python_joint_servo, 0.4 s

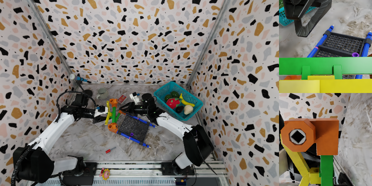R joints 35 89 58 11 -46 63, 285 43 254, 13 96 -23, 20 -25 -95, 39. L joints -8 75 59 -47 56 70, 257 130 226, 14 -86 -49, -98 -6 -18, 36. Camera -114 -55 889, 64 -1 -76, 0 -100 1
right.servo_j([0.611, 1.546, 1.008, 0.200, -0.798, 1.100])
right.gripper.move(0.039)
left.servo_j([-0.134, 1.308, 1.036, -0.823, 0.979, 1.217])
left.gripper.move(0.036)

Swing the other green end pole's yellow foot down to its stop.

right.servo_j([0.663, 1.611, 1.038, 0.247, -0.754, 1.122])
right.gripper.move(0.038)
left.gripper.move(0.024)
